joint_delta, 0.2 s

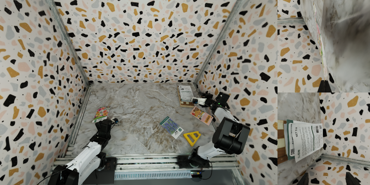R joints -30 89 55 0 -38 -103, 418 -427 195, 88 21 -44, 46 -6 89, 50. L joints -17 49 10 1 -41 63, 257 339 99, 76 44 -47, -41 -24 -88, 0. Camera -132 77 902, 64 -3 -76, -3 -100 2

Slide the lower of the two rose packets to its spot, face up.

R500500500500500501499 L504502500498522515500
